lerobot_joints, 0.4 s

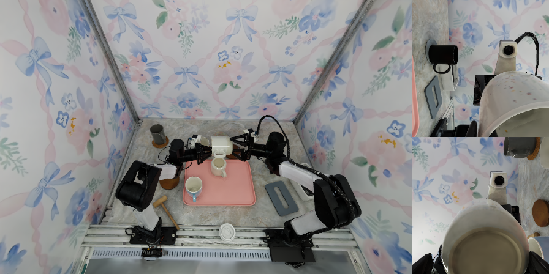R joints 18 88 48 35 -59 85, 334 -47 261, 22 97 -6, -2 -5 -100, 92. L joints -19 97 41 54 56 -89, 338 38 212, 25 -97 -2, 3 -1 100, 8. Camera -133 79 902, 63 0 -78, 1 -100 1
{"right_j1.pos": 17.6, "right_j2.pos": 88.0, "right_j3.pos": 47.7, "right_j4.pos": 34.7, "right_j5.pos": -59.3, "right_j6.pos": 85.2, "right_grip.pos": 99, "left_j1.pos": -19.0, "left_j2.pos": 96.8, "left_j3.pos": 40.9, "left_j4.pos": 53.6, "left_j5.pos": 56.1, "left_j6.pos": -88.8, "left_grip.pos": 8}

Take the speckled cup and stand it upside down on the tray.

{"right_j1.pos": 17.3, "right_j2.pos": 88.0, "right_j3.pos": 46.2, "right_j4.pos": 35.3, "right_j5.pos": -59.5, "right_j6.pos": 85.0, "right_grip.pos": 100, "left_j1.pos": -18.9, "left_j2.pos": 96.7, "left_j3.pos": 40.7, "left_j4.pos": 53.5, "left_j5.pos": 55.5, "left_j6.pos": -88.8, "left_grip.pos": 0}
